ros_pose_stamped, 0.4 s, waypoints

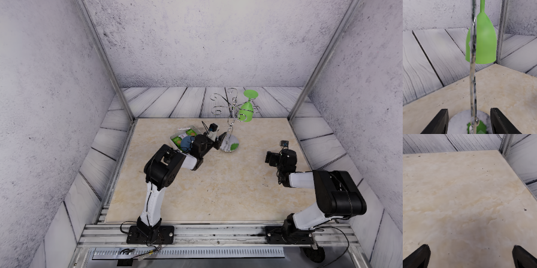R 385 -344 87, 85 -21 -48, -21 -98 6, 86. L 466 -25 184, 75 -66 1, -66 -75 1, 42. Camera -145 83 882, 65 0 -76, 0 -100 0
right_pose: {position: {x: 0.3855, y: -0.3445, z: 0.0870}, orientation: {x: 0.857, y: -0.079, z: 0.503, w: 0.079}}
right_gripper: {position: 0.0862}
left_pose: {position: {x: 0.4663, y: -0.0245, z: 0.1839}, orientation: {x: 0.660, y: -0.245, z: 0.663, w: 0.255}}
left_gripper: {position: 0.0420}

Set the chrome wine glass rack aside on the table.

left_pose: {position: {x: 0.5221, y: -0.0823, z: 0.1721}, orientation: {x: 0.652, y: -0.247, z: 0.669, w: 0.258}}
